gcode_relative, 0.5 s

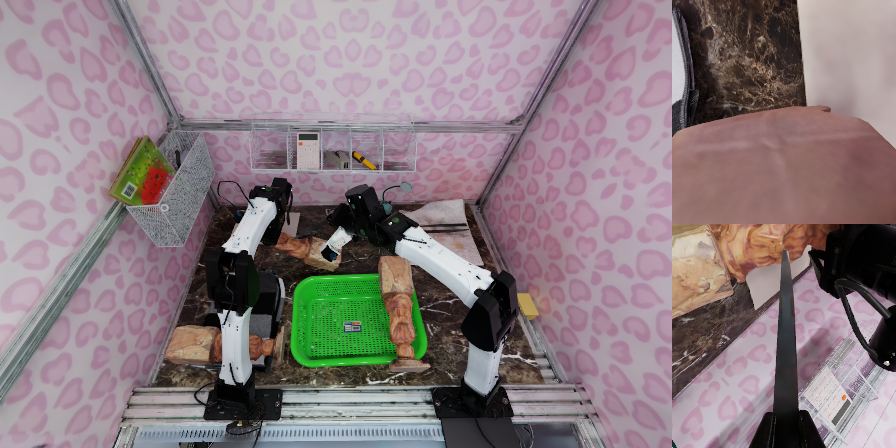R 419 63 272, 61 56 -56, 8 66 75, 15. L 464 279 142, 22 30 -93, 97 -17 17, 53. Camera -119 52 889, 65 0 -76, -1 -100 -1

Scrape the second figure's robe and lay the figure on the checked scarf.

T1 G91 G1 X-0.2 Y0.2 Z-0.7 A-0.3 B0.0 C0.1 S0.0
T2 G91 G1 X0.0 Y0.0 Z0.0 A0.0 B0.0 C0.0 S13.0
